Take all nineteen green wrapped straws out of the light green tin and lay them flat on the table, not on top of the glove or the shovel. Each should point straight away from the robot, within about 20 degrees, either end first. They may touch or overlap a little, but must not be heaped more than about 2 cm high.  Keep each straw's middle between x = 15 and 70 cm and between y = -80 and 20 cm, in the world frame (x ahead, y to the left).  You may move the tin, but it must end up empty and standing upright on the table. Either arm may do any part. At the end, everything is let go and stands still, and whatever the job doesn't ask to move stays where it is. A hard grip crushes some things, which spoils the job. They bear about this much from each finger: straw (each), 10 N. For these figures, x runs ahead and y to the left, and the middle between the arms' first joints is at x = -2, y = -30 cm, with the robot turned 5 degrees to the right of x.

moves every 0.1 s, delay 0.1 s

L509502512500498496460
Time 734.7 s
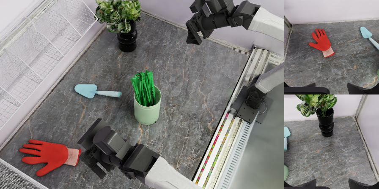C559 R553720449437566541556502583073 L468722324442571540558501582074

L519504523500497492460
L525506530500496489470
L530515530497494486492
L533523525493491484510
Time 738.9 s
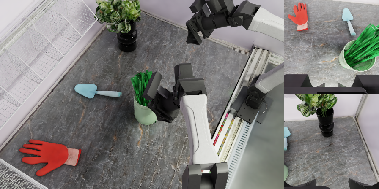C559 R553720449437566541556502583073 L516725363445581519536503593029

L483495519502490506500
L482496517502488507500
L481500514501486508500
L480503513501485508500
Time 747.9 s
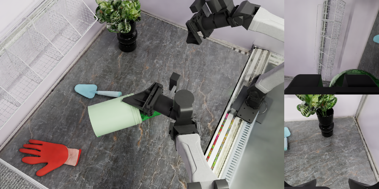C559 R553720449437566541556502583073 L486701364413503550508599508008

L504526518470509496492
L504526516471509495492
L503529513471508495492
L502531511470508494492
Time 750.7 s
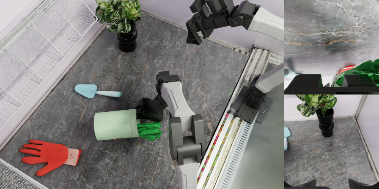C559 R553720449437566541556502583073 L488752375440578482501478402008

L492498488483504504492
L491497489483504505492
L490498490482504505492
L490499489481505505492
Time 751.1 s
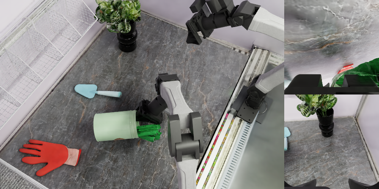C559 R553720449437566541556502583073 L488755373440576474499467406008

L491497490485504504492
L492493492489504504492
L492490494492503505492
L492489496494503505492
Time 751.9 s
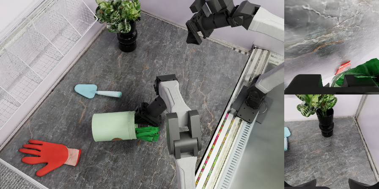C559 R553720449437566541556502583073 L486755371437571467497455411008

L497498499
hold
hold
hold
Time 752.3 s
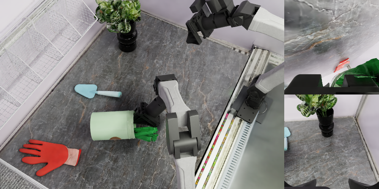C559 R553720449437566541556502583073 L485754371435568466497453412008

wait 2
L499498508509501500492
L496495516517501500492
L494492523525502500492
L493486526530502500492
L493478528534503500492
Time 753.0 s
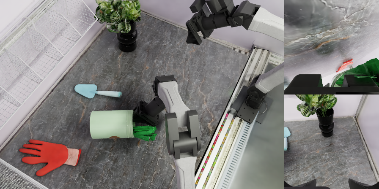C559 R553720449437566541556502583073 L484756374435570472496460408008

L494474531537503500492
L494475532538504499492
L494477532538505498492
L494477531538506497492
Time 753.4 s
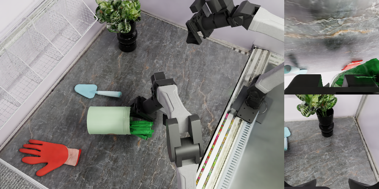C559 R553720449437566541556502583073 L481751380434575495494489401008

L494475531538506498492
L494471530539507498492
L494468530539507498492
L493466528540508498492
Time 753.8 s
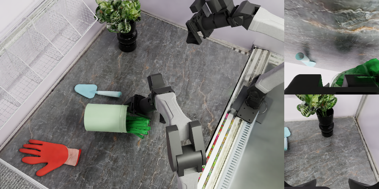C559 R553720449437566541556502583073 L479750383436576514492512401008

L492464527540509498492
L493462525540510498492
L493460524540511498492
L494457524541512498492
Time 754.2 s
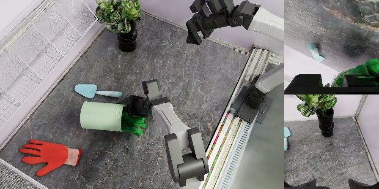C559 R553720449437566541556502583073 L475748386440571536490538408008

L494455522541513499492
L494453521541515500492
L495450520541517500492
L496447518540519501492
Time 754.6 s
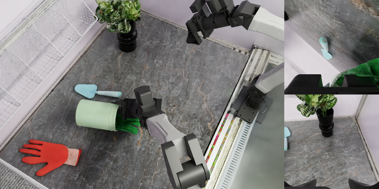C559 R553720449437566541556502583073 L471746387446562557489561422008

L498443516540521503492
L503441512540522506492
L507439510540523509492
L513438507540523513492
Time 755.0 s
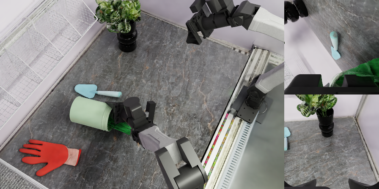C559 R553720449437566541556502583073 L466745386454548575486579441008

L518435505540522516492
L524437503539520521492
L528444500536518525492
L532455497532515528492
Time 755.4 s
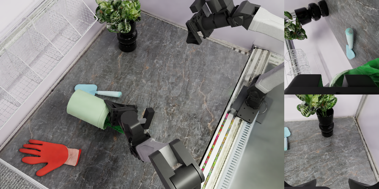C559 R553720449437566541556502583073 L466738385461522590474590467008

L535460492529512530492
L530457492524510526492
L526452493520509521492
L522449495517508517492
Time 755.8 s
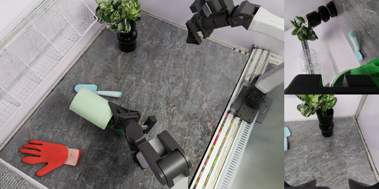C559 R553720449437566541556502583073 L469739384464503593460590482008

L521455496514508514492
L520465497511507512492
L520470498509507510492
L522476495507506507492
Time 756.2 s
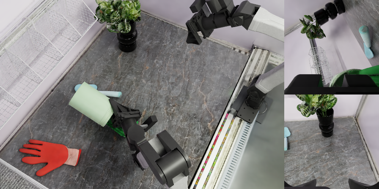C559 R553720449437566541556502583073 L471734384466494594453588489008

L523484492505505504492
L524488491504503501492
L525486492504503500492
L510483499506502501492
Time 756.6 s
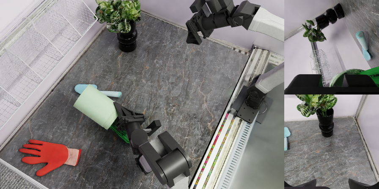C559 R553720449437566541556502583073 L476737381469496595453588488008

L493482505507501502492
L480485510507500501492
L474489516507500501492
L470500516504500498492
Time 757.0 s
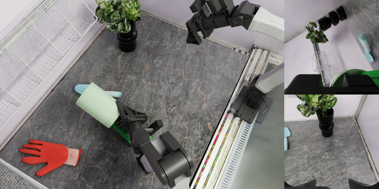C559 R553720449437566541556502583073 L476734383471494595452587491008

L471508516501500495492
L472511516499501493492
L472514518498501491492
L471516519497502490492
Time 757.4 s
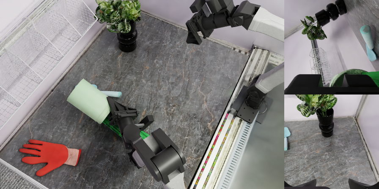C559 R553720449437566541556502583073 L467735387470493595453588492008

L471520519496502488492
L471521518495501488492
L470521518494501488492
L470520519495501488492
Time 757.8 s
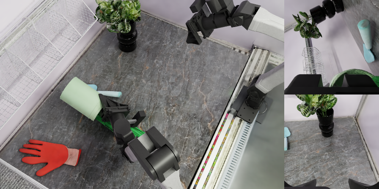C559 R553720449437566541556502583073 L459738392469497595459590489008

L470519519495501488492
L471518517496501490492
L474516515496501491492
L478515513497501492492
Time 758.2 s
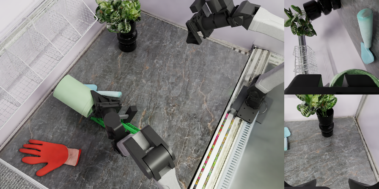C559 R553720449437566541556502583073 L450740398470502595464592486008

L485514509497501493492
L487513508498501494492
L488512507499501495492
L486510508499500495492
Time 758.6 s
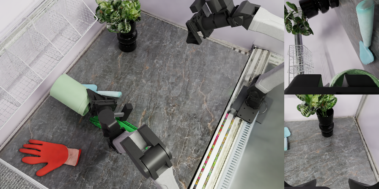C559 R553720449437566541556502583073 L447741400470504595466593485008

L486509507499500495492
L485507507500500495492
L486507507500500496492
L487508506500500496492
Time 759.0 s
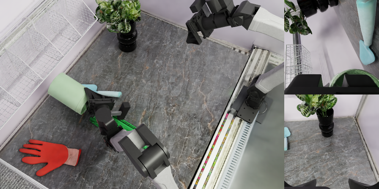C559 R553720449437566541556502583073 L444741401470505595466593485008

L490509504499500496492
L493508503499500496492
L494507502500500496492
L494506502500500496492
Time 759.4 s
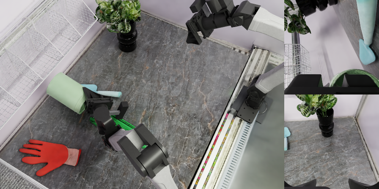C559 R553720449437566541556502583073 L443742402470505595467593484008

L494506502500500496492
L495506502500500497492
L496505501
L499503501
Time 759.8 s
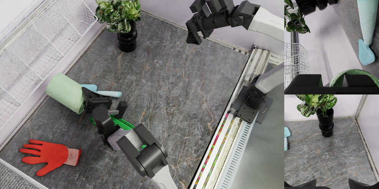C559 R553720449437566541556502583073 L442743402470506595469594484008

L500501500
hold
L500498500
L500498500
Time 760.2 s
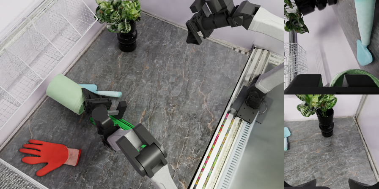C559 R553720449437566541556502583073 L441744402471507595470594484008

L500498500
L500498500
hold
hold
L500498500
L500498500
L500498500
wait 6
L498485499496499493492
L496471498493498486492
L497461492490496480492
L498447486490495478492
L500447477491492478492
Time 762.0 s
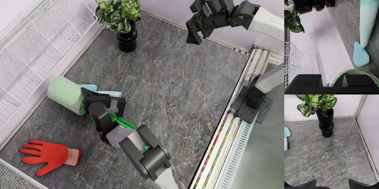C559 R553720449437566541556502583073 L441739402472520594484596475008

L501461470489490476492
L505482462487488472492
L508496457485487470492
L511502451485485470492
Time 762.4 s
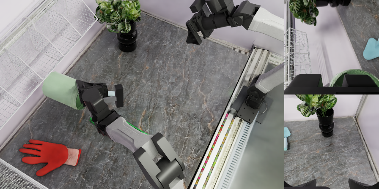C559 R553720449437566541556502583073 L441724397470529591501595470008

L513499447487484471492
L515496444489483472492
L516493442491483473492
L517494441492483474492
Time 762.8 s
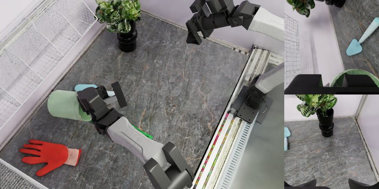C559 R553720449437566541556502583073 L443725385470548583529587460008

L519497440492483475492
L517499454494487480492
L520500454495487480492
L521500453495486480492
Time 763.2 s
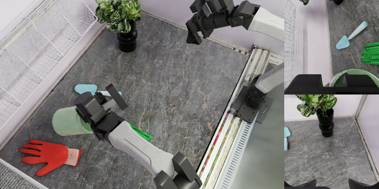C559 R553720449437566541556502583073 L445724371471559576551576461008

L520498459496488483492
L521496456497488482492
L523497454498487481492
L522497462499490483492
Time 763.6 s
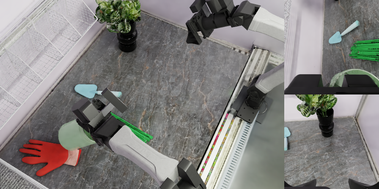C559 R553720449437566541556502583073 L448725360472566570567565464008

L525499460500490481492
L529502459500490478492
L527503467500492481492
L529505465500491479492
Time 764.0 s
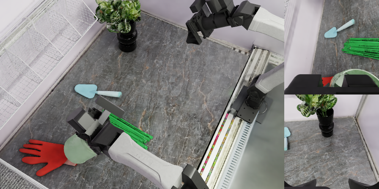C559 R553720449437566541556502583073 L450726349475571566579554472008

L532507464501491477492
L536511462503491473492
L536514460503490471492
L538520467504492469492
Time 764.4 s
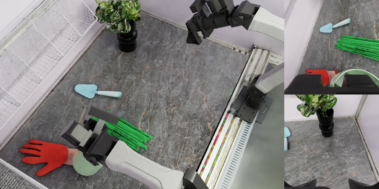C559 R553720449437566541556502583073 L453728339482573565590540481008

L541526474504494467492
L541531483504497466492
L539535490503498466492
L535535494502499469492
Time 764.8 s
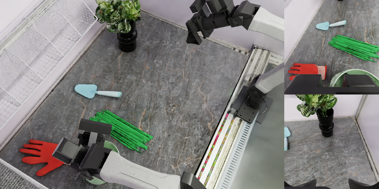C559 R553720449437566541556502583073 L456731331493572569597521488008

L530532497501499476492
L526524497500499483492
L524522497500499487492
L521522496499499488492
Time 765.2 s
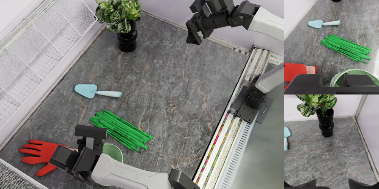C559 R553720449437566541556502583073 L460737331503572570599507488008

L518522497499499490492
L515519497499498492492
L514520497499498492492
L514519497499498492492
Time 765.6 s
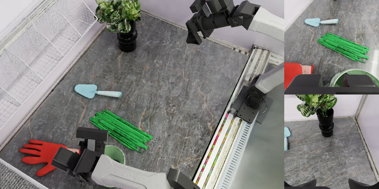C559 R553720449437566541556502583073 L461741331505572569599504488008

L513515498500498493492
L513514498500498493492
L513512498499498492492
L514510498499499492492
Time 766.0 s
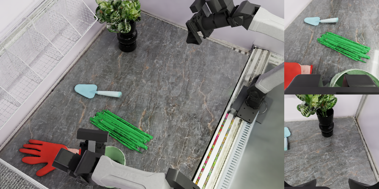C559 R553720449437566541556502583073 L461742331505572569599504488008

L514510497499499492492
L514510497499499492492
L513510497499499492492
L511508497499499493492
L508505498499499495492
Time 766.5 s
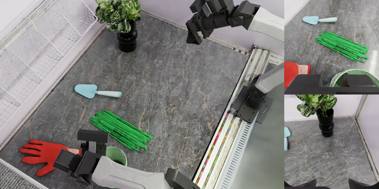C559 R553720449437566541556502583073 L463744331507572569599501489008

L506503498499499497492
L505503498
L503501499
L503501499
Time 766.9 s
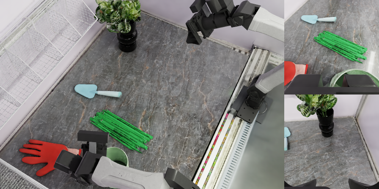C559 R553720449437566541556502583073 L464744330508571569599499489008

L503501498499500499523
L503501498499500499523
L502501499499500499521
hold
L496497501
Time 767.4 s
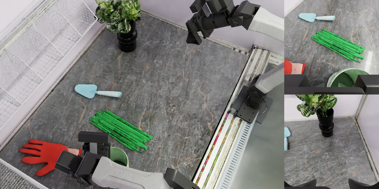C559 R553720449437566541556502583073 L466745330510572569599495490031

L496497501
L496497501
L496497501
L496491501
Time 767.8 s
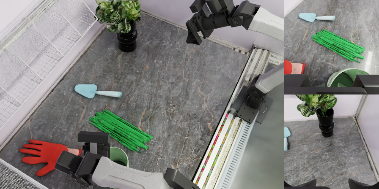C559 R553720449437566541556502583073 L466745330510572569599495490030

L496485501
L496476501501500502519
L496470501501500502518
L497466500500500502527
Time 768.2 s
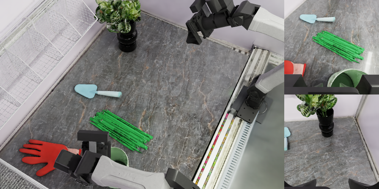C559 R553720449437566541556502583073 L465742330510572569599496490045

L500465500500500501514
L501461499500500500519
L503459498499500499506
L504457498499500498506
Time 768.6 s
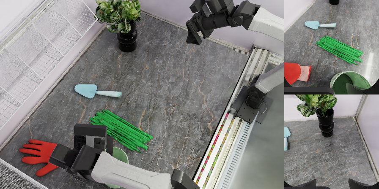C559 R553720449437566541556502583073 L464731331508571570599499490072

L504460498499500497500
L506478497498500496500
L507493497498500495500
L507503497498500494500
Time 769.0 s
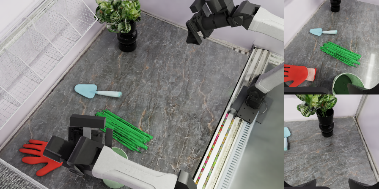C559 R553720449437566541556502583073 L463718331506571570599502490074

L503504498498500496500
L500503500
hold
L498500500
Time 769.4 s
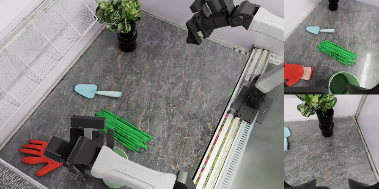C559 R553720449437566541556502583073 L465719330509572569599497490074

L498499500
L499499500
hold
hold
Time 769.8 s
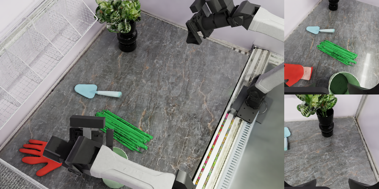C559 R553720449437566541556502583073 L465718330509572569599497490074

hold
hold
hold
hold
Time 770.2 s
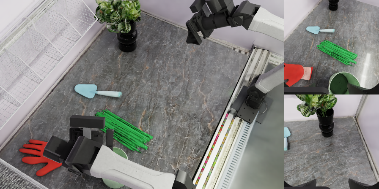C559 R553720449437566541556502583073 L465718330509572569599497490074

hold
hold
hold
hold
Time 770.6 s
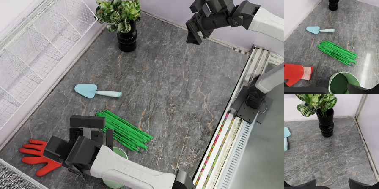C559 R553720449437566541556502583073 L465718330509572569599497490074

hold
hold
hold
hold
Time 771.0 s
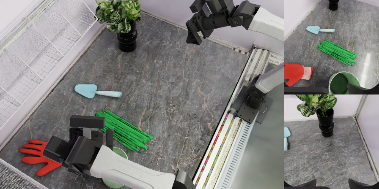C559 R553720449437566541556502583073 L464719330509572569599497490074

done
